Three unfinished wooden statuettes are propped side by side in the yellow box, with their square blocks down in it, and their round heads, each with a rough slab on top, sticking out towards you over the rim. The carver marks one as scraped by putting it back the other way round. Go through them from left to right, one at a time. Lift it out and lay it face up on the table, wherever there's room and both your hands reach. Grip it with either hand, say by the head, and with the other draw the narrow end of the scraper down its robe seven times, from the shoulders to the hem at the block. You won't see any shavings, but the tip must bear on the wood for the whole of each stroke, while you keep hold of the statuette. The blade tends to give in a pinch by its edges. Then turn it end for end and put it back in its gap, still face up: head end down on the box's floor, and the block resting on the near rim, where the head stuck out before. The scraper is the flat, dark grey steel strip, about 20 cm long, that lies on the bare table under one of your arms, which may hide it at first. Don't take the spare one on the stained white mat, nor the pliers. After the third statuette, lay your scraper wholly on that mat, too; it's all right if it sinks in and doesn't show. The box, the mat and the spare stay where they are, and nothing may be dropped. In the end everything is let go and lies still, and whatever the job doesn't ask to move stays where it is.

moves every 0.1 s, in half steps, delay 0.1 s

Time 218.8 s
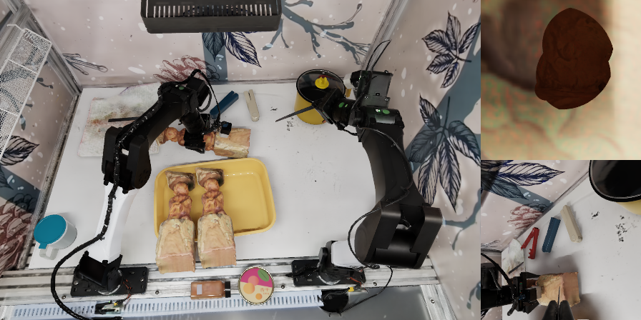C560 R552658388455556569568572485001 L471714392522598502489504401076

L528524488485500476490
L528522488485502476490
L526520488487502478490
L526520488487502478490
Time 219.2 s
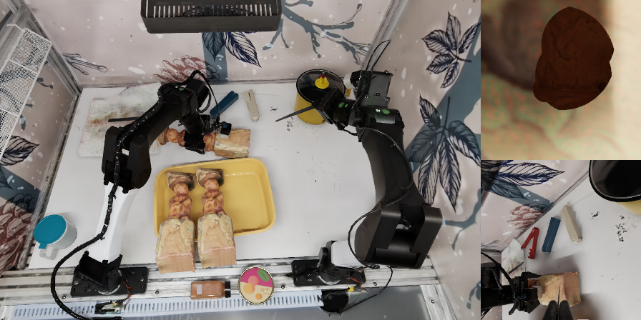C560 R552658388455556569568572485001 L471715392523597501490503401076

L526520488487502478490
L525516490486502480490
L523514489488502483490
L521506489491502486490
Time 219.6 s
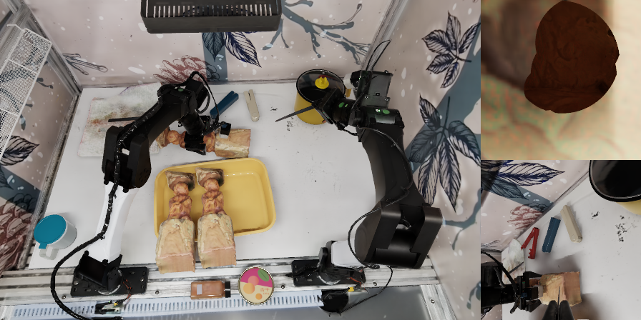C560 R552658388455556569568572485001 L471716392527596499490502401076

L517504488494502490490
L513500489495502495490
L509498490495500497490
L506498491
